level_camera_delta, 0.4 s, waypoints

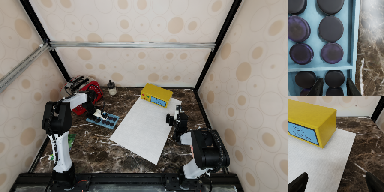R 237 756 505, 8 42 90, 100 -4 -7, 94. L -327 818 505, 16 98 -7, -34 -1 -94, 36. Camera 845, 1 74 67, 100 -2 0

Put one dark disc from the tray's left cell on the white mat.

L499508501500500500499
